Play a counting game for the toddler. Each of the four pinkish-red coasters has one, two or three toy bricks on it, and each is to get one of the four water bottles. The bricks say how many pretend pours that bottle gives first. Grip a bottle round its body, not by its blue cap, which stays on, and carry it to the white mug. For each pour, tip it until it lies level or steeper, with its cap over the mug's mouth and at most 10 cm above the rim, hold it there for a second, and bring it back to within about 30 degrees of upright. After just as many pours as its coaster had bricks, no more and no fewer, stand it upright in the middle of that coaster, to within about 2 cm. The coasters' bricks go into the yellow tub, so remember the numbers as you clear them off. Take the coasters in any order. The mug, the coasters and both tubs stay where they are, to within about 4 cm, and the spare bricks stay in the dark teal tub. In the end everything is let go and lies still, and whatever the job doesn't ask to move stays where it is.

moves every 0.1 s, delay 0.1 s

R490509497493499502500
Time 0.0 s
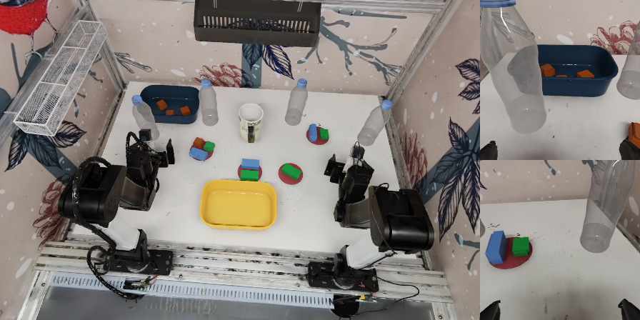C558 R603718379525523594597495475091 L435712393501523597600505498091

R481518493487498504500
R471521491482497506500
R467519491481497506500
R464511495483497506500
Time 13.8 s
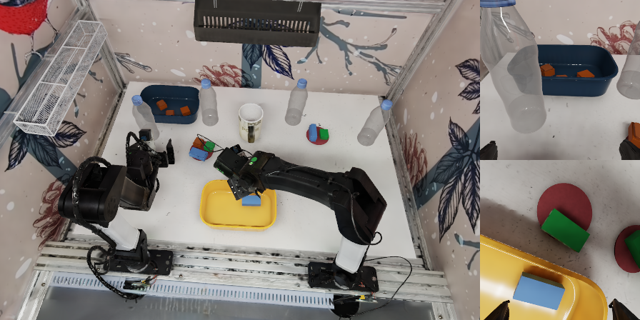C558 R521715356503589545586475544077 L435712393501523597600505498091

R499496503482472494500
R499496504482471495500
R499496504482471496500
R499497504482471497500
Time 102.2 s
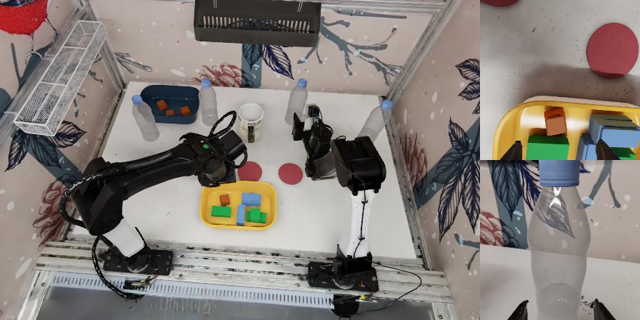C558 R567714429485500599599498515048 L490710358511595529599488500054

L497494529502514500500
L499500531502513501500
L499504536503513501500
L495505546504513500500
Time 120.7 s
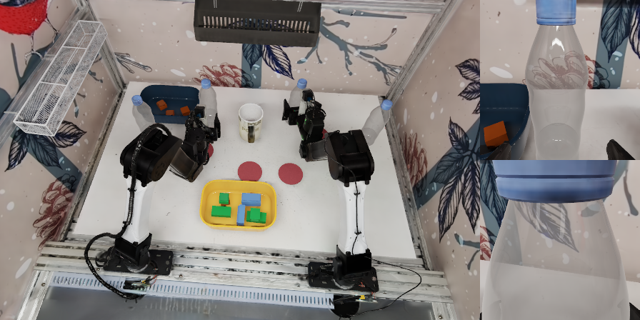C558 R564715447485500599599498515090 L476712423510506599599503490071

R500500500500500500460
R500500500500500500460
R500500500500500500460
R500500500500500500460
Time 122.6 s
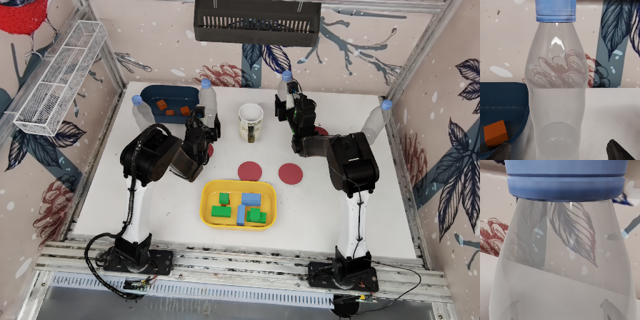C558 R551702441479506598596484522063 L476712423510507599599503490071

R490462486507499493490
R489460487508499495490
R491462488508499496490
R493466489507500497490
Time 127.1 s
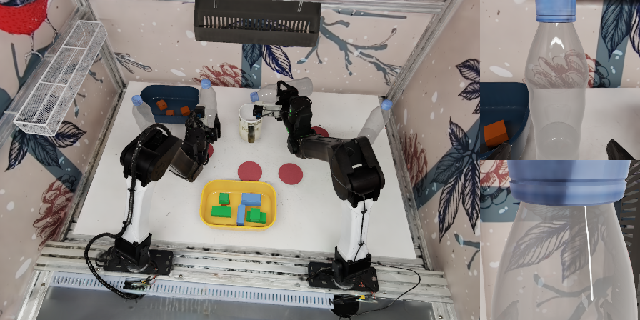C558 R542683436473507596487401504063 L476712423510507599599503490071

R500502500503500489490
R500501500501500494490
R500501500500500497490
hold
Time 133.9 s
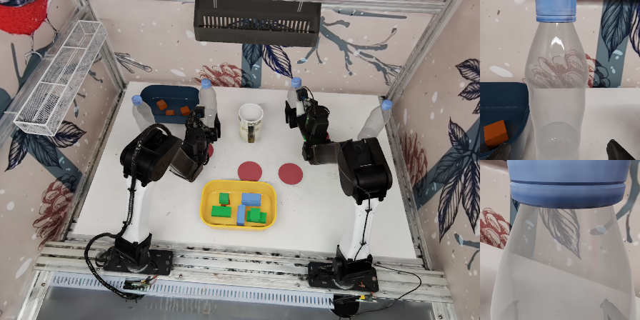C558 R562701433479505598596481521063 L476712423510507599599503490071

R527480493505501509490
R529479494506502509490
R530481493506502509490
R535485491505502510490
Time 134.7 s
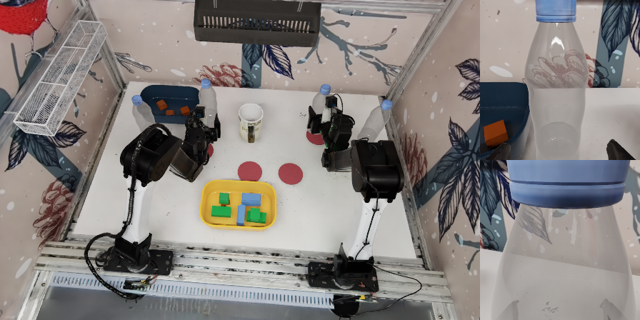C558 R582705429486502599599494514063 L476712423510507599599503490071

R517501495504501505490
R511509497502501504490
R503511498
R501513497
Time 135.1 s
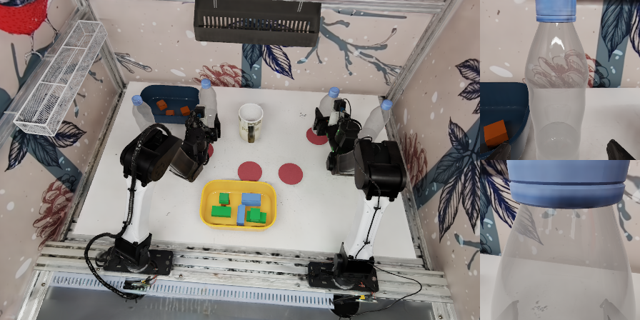C558 R587708429489500599599497511063 L476712423510507599599503490071

R501512497500500502490
R501509497
R501506498
R501504498
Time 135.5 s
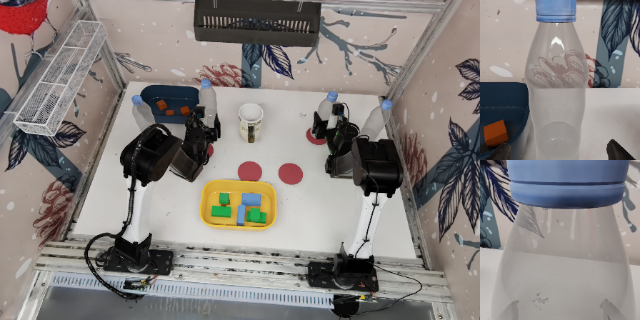C558 R587712428488501599599497512063 L476712423510507599599503490071

R501506498
R501506498
R501505498
R501504498
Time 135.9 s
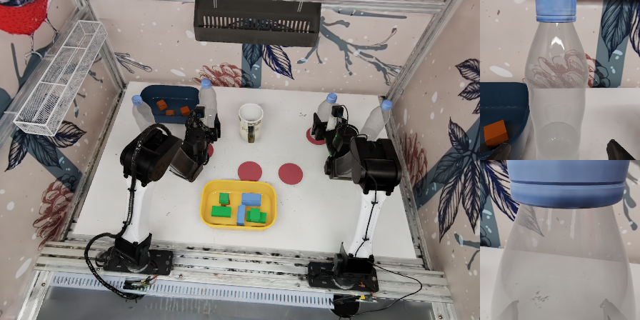C558 R587714429488500599599497512063 L476712423510507599599503490072

R501504497
R500504497
R500504497
R501504497
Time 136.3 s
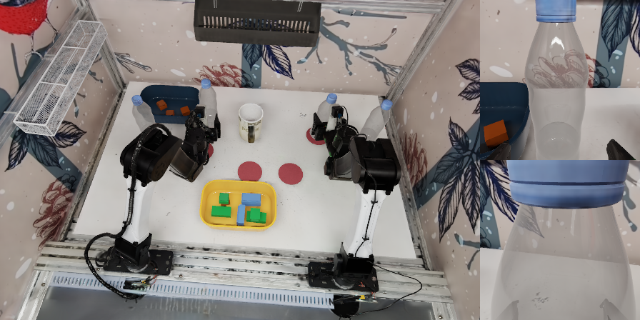C558 R587714429488499599599497512063 L476712423510507599599503490072

R501504497
R500504498
R500504499
R500504499
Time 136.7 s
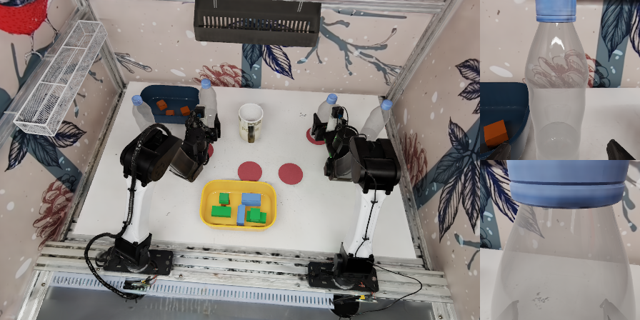C558 R587714428488498599599497512063 L476712423510507599599503490072

R501504499
R500504500
R500504500
R500504500
R500504500
R500504500
R500503500
R500503500
R500503500
R500503500
R501503500
R501503500
R500503500
R500503500
R500503500
R500503500
R500503500498500500528
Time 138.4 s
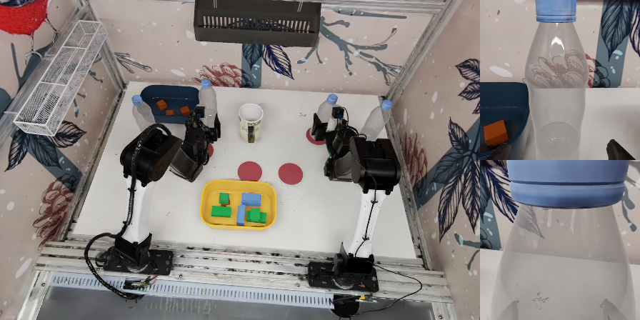C558 R587714428488498599599498512063 L476712423510507599599503490072

R500503500498500500528
R500503500499500500525
R500498500
R500495500
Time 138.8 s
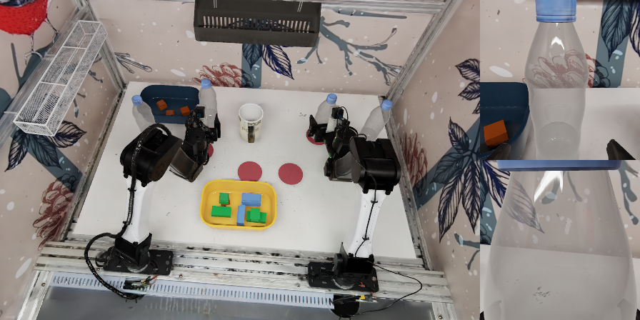C558 R587716428488501599599499512090 L476712423510507599599503490072

R500494500
R500494500
R502488487504500499500
R503483474506499499500
R511481464506502499500
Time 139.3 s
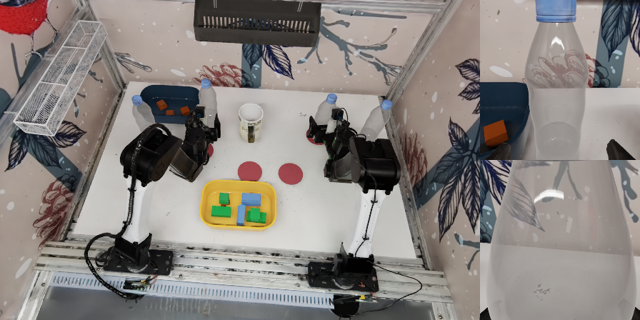C558 R587720424488504599599500512090 L476712423510507599599503490072

R518469464508504499500
R520462471510505498500
R527466477509508498500
R533474480507511498500
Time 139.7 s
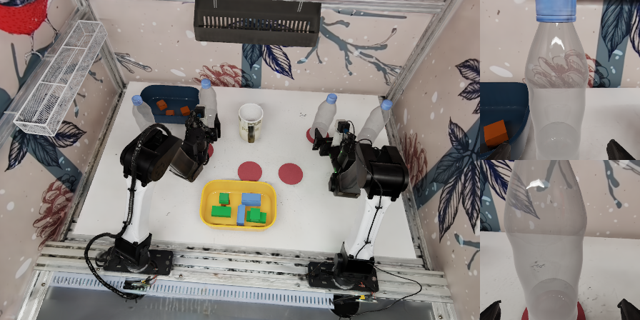C558 R592717412493504600600500507090 L476712423510507599599503490072

R537481481505513498500
R542482484505515498500
R545481488506516498500
R544480491506516498500
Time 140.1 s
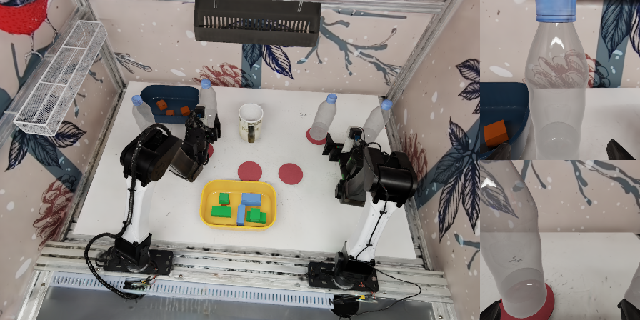C558 R604718405506505600600500494090 L476712423510507599599503490072

R544481493506516498500
R540482495505515498500
R536482496505514498500
R531483497505512498500
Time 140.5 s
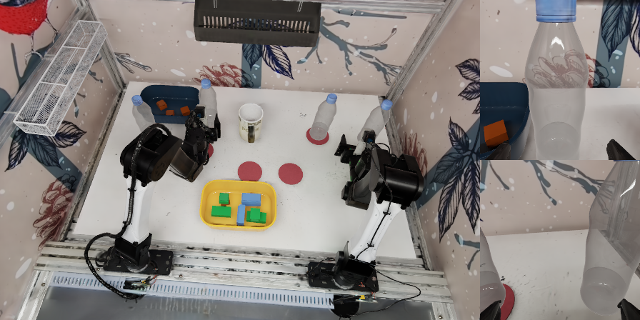C558 R617718401521505598598499479090 L476712423510507599599503490072

R521483499505508498500
R518483503505506498500
R517483506505505498500
R517484508505505498500
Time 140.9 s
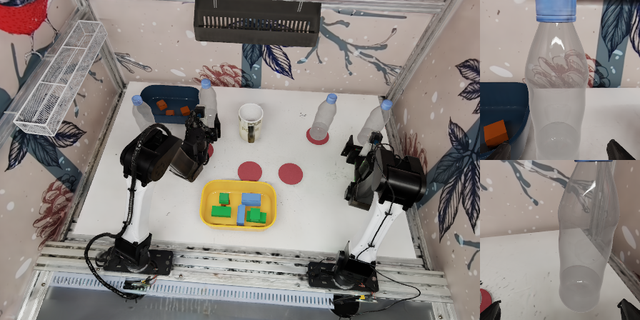C558 R622717400527504596596498473090 L476712423510507599599503490072

R516486508504505498500
R514490507503505499500
R513494507502505499500
R514496507501505499500
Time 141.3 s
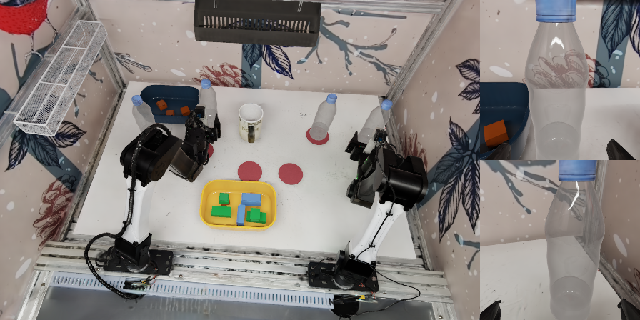C558 R626714401530501595595498470090 L476712423510507599599503490072

R513497506501504500500
R511497505501503500500
R508497504
R506497504
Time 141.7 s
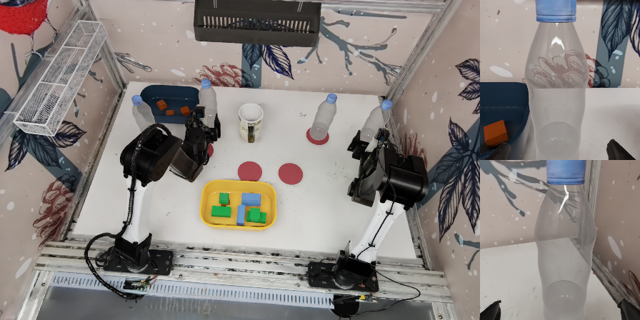C558 R628714402532501595595498468090 L476712423510507599599503490072

R505497503
R505497504
R505497503
R504498503
R503499501
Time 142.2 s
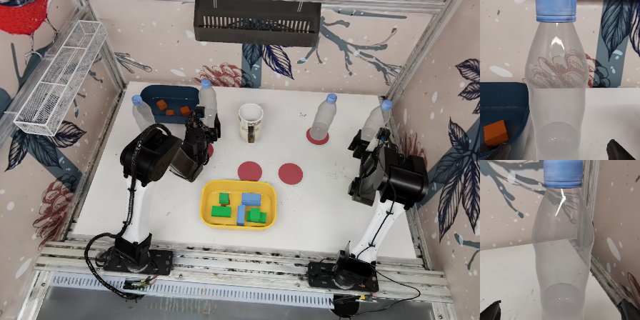C558 R629714403533500594594498467090 L476712423510507599599503490072

hold
hold
hold
hold
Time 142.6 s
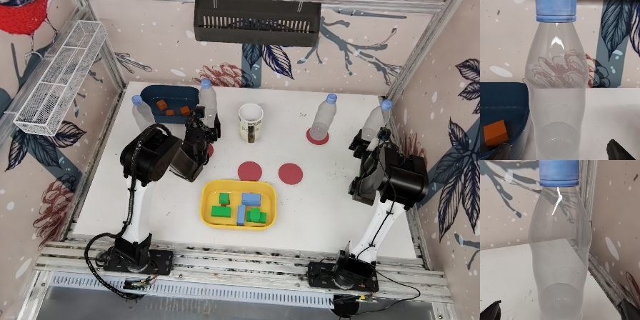C558 R629714403534500594594498466090 L476712423510507599599503490072

hold
R505501514
R508502526499500500500
R510505531
R506508520497500501500
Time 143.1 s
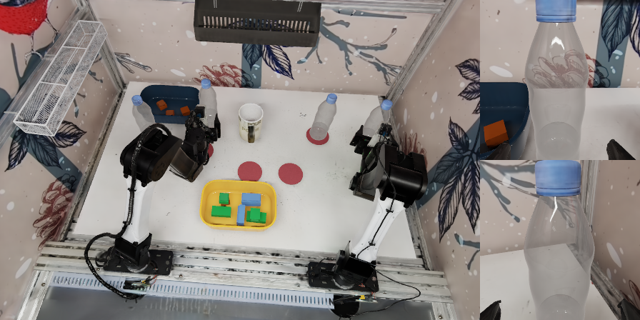C558 R632712410534498594594498466090 L476712423510507599599503490072

R504510515497500501500
R504509514
R504505515
R504503513
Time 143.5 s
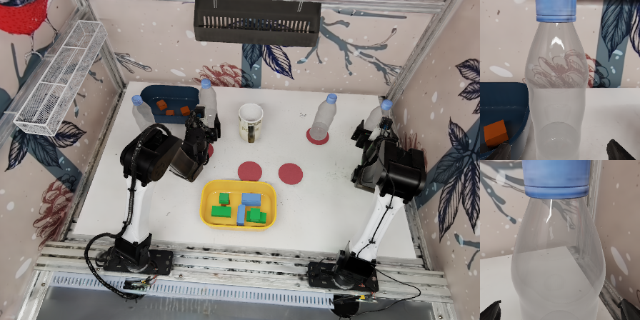C558 R634714415534500594594498466090 L476712423510507599599503490072

R503504510
R502505509
R502505508
R502505508499500500500
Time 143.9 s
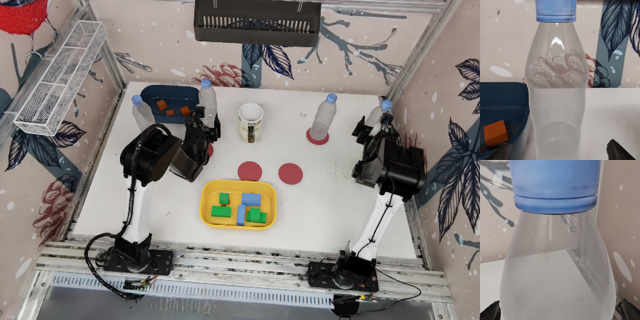C558 R635714418534500594594498466090 L476712423510507599599503490072

R502504509
R501504506
R500503503
R499503501
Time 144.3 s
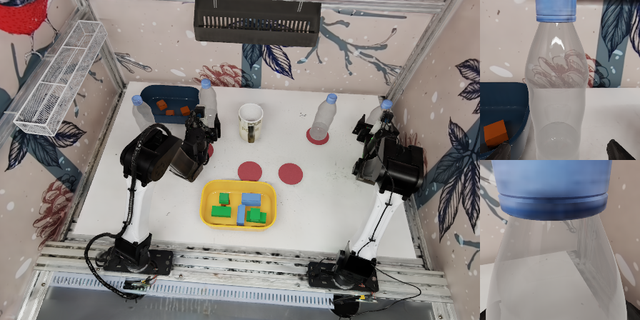C558 R636714420534500594594498466090 L476712423510507599599503490072

R499502501
R499502501
hold
R499502500
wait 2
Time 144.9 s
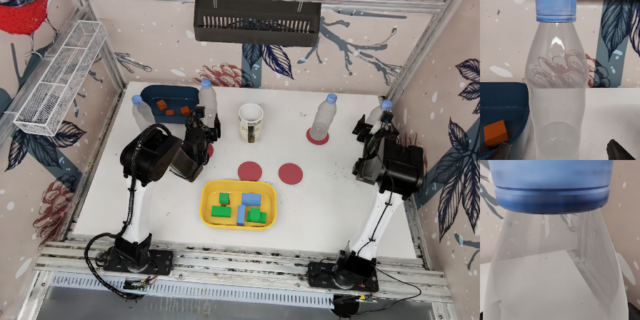C558 R636715420534500594594498466090 L476712423510507599599503490072

hold
hold
R499500500500500500460
R500500500500500500460
R500500500500500500460
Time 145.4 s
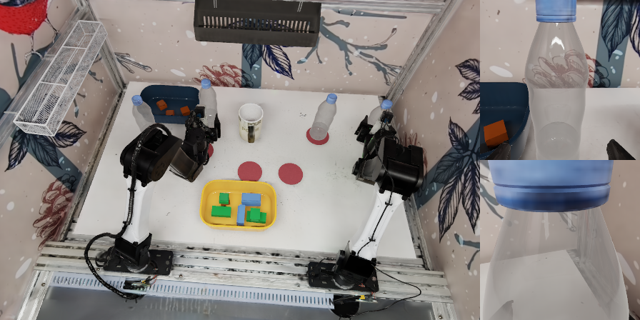C558 R636715420534500594594498466063 L476712423510507599599503490072

R500500500500500500460
R499500500500500500460
R500500500500500500460
hold
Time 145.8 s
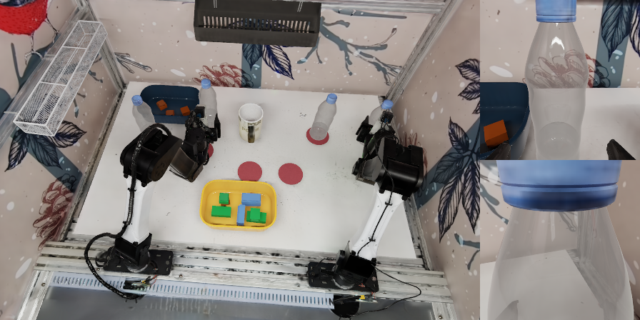C558 R636715420534500594594498466063 L476712423510507599599503490072

hold
R500495499497500501490
R500489499494500502490
R496472496495502501490
R492456493496504500490
R481452488499504498490
R468451485501502497490
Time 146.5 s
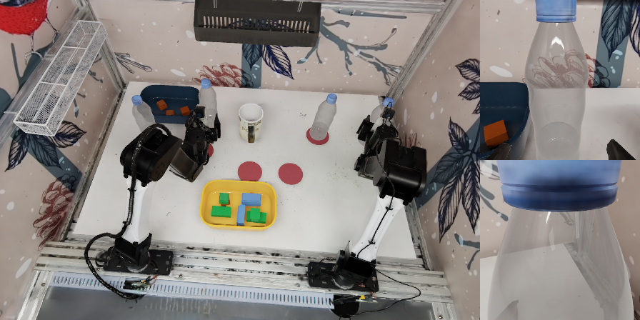C558 R635710419537509592593498463063 L476712423510507599599503490072

R462460483501500497490
R462468481499500496490
R465470478499501496490
R467469476499501495490
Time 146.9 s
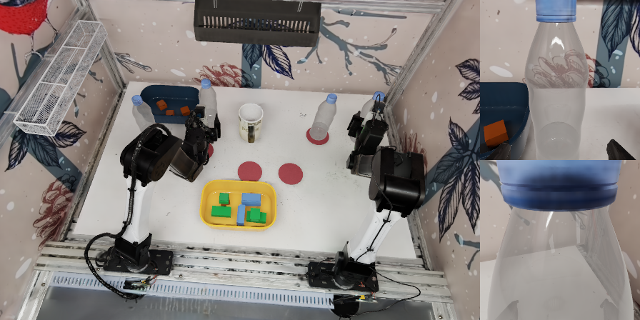C558 R621704415535512593594495465063 L476712423510507599599503490072

R466467475501500495490
R467467474501499494490
R467469474501499494490
R466470477502498494490
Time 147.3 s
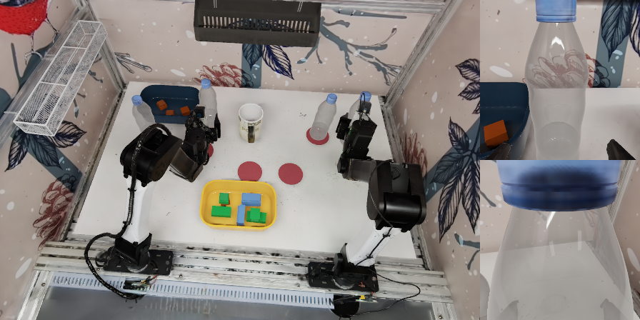C558 R608698409532515593594490469063 L476712423510507599599503490072

R465470479503497494490
R465471480503497494490
R464472485504496495490
R463472489506496495490
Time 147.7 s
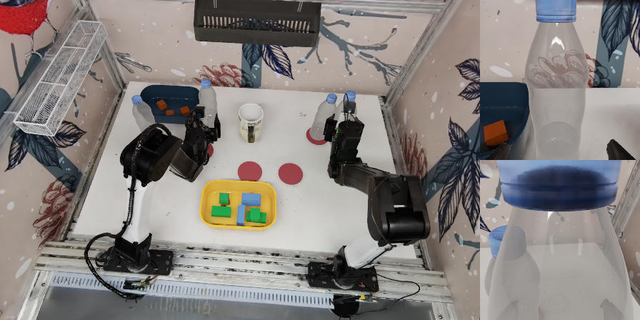C558 R594693405527514595596485475063 L476712423510507599599503490072

R463474493506496495490
R462476498507496496490
R462474504507496496490
R463473509508496497490
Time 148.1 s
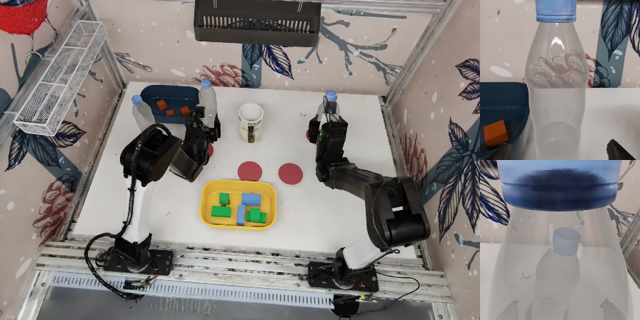C558 R580692405520514597597481483063 L476712423510507599599503490072

R462474516509497497490
R462478518509497497490
R463479519510497497490
R464478521511498498490
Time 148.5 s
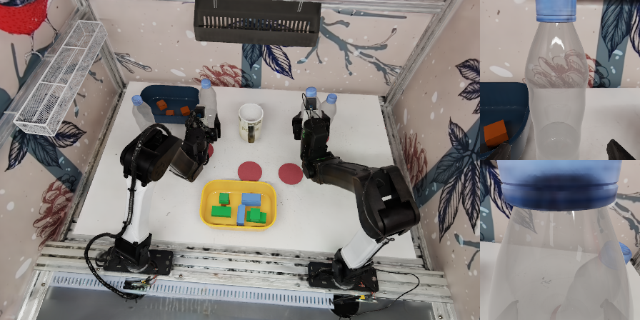C558 R567693411515514598596476489063 L476712423510507599599503490072

R465476523512499499490
R467476522512500500490
R477475516511500501490
R482475513511501501490
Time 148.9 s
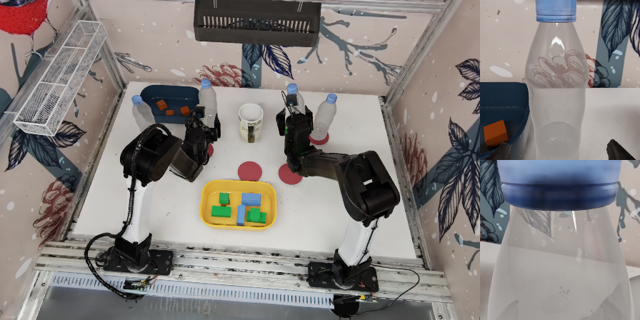C558 R556695418512511599596472492063 L476712423510507599599503490072

R485474513511501501490
R484474513511501502490
R484475511510501502490
R487475509510501502490
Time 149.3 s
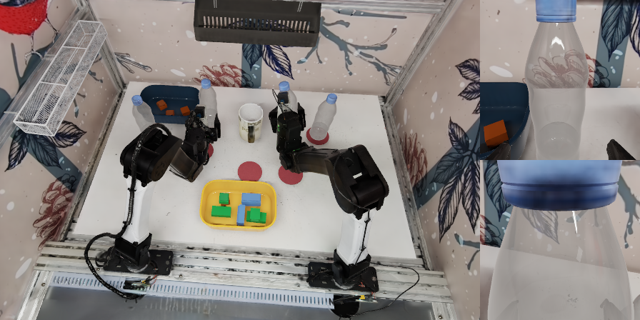C558 R552696422512509599595470491063 L476712423510507599599503490072

R490474508510501502490
R492475507509501502490
R491475506509501503490
R490475506509500503490
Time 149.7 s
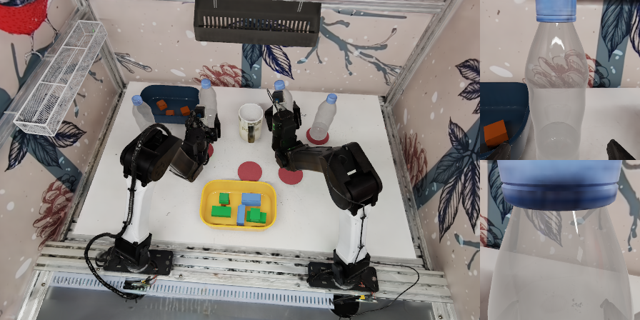C558 R549696424513508599595469490063 L476712423510507599599503490072

R490476506509500503490
R493476505509500503490
R496475503508500503490
R497473502508500503490
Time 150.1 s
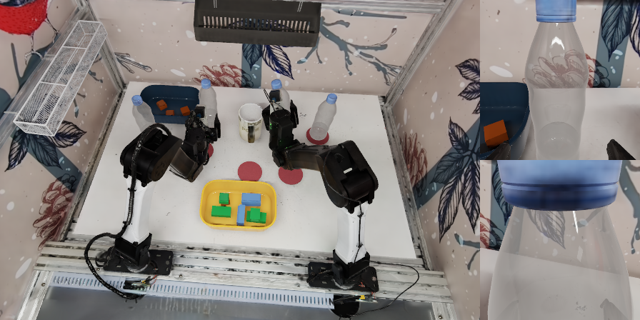C558 R548697425512508599595469491063 L476712423510507599599503490072

R497473502508500503490
R497473502508500504490
R497473501508501504490
R498475501508501503490
R499480500506500503490
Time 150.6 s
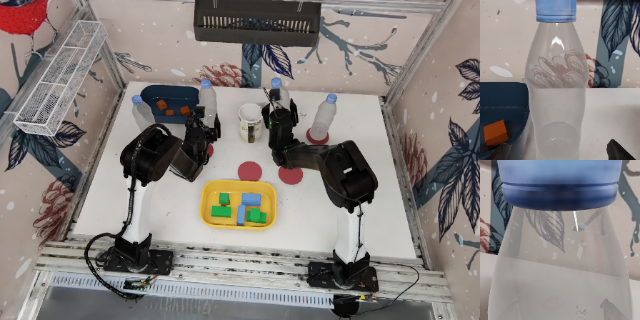C558 R547693426513504599595470489063 L476712423510507599599503490072

R500487499504500502490
R501491499
R501493499
R501494499
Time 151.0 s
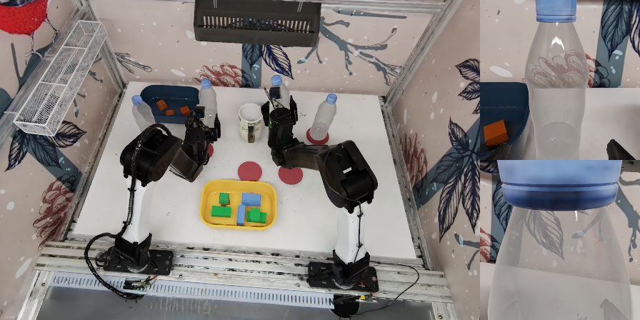C558 R547691426513501599595472488063 L476712423510507599599503490072

R501495499
R501495499
R500496499
R500498500
hold
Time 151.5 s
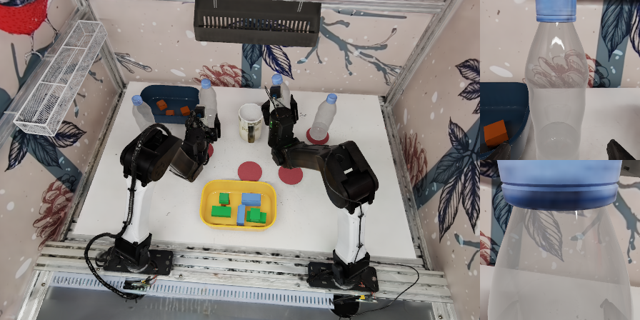C558 R547690426513500599595472488063 L476712423510507599599503490072

R500502500
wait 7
R500502500498499488490
R500502500497499477490
R500502500495498458490
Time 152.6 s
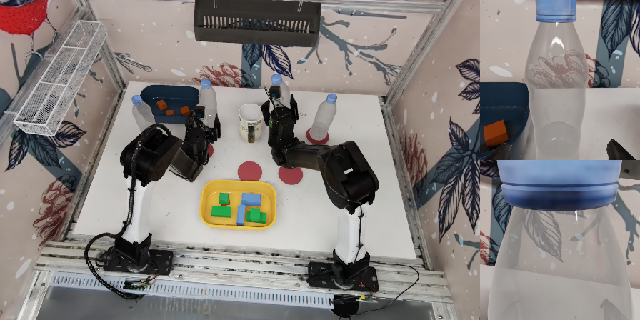C558 R547689426512500599593465489063 L476712423510507599599503490072

R500502500494498443490
R500502500492497432490
R500502500492497425490
R500502500492497424490
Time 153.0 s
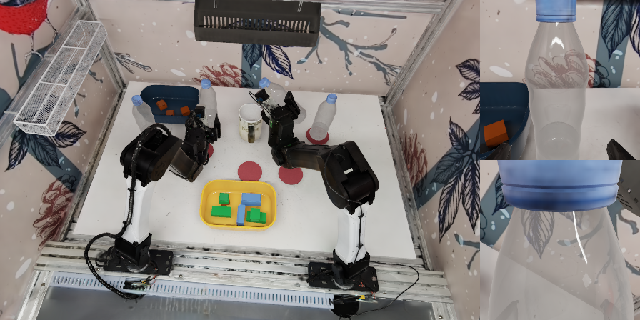C558 R547686426510503599559419496063 L476712423510507599599503490072

R500502500492497424490
R500502500493497435490
R500502500494498445490
R500502500496499464490
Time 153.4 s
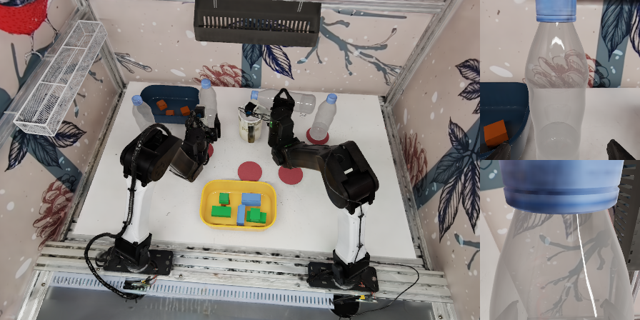C558 R545684426509507599498400507063 L476712423510507599599503490072

R500502500497499479490
R501502500498500489490
R501502500499500494490
R500502500499500497490
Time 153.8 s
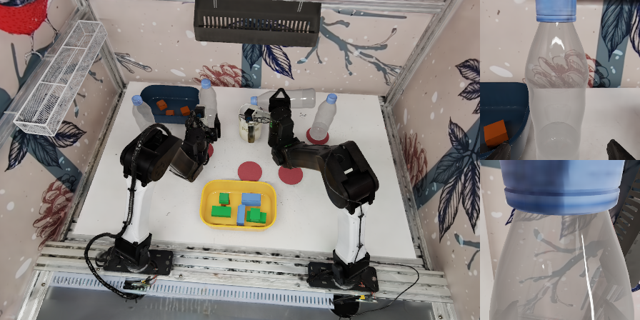C558 R544683426509508599481402509063 L476712423510507599599503490072

R500502500
R501502500
R500502500
R500502500
